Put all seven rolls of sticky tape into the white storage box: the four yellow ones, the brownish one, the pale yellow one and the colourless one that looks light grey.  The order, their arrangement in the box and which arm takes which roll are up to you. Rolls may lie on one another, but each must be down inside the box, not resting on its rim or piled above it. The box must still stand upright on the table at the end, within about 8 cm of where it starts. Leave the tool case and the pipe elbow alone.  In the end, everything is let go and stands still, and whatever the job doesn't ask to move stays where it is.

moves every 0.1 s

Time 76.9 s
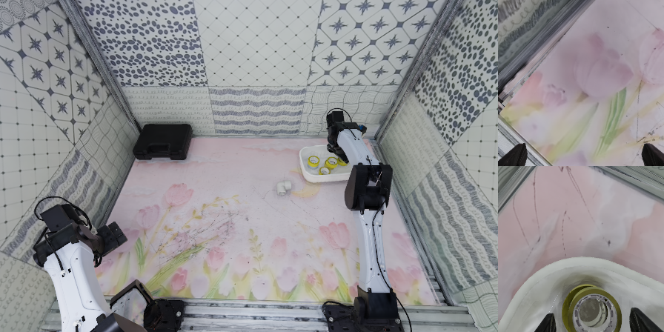C550 R600684421550581530552499415053 L389667318473591531575500566093

R485449483499497502500
R476451458496494503509
R470445441497491503509
R463452428500486504514
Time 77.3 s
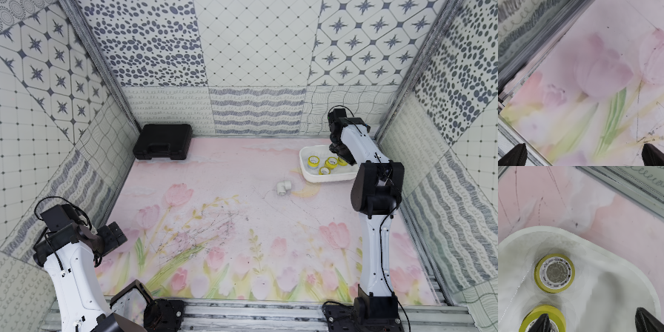C550 R596673405549584524555491417063 L389667318473591531575500566093

R461461433505482505510
R463481436505481505514
R465494440504481505509
R469501450504483505514
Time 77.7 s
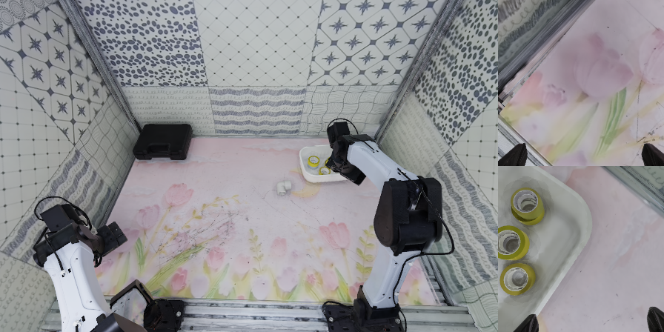C550 R587667380544585530567492426081 L389667318473591531575500566093

R472501458504485505510
R478499474504489505507
R481499483504492504500
R486499492503494504500
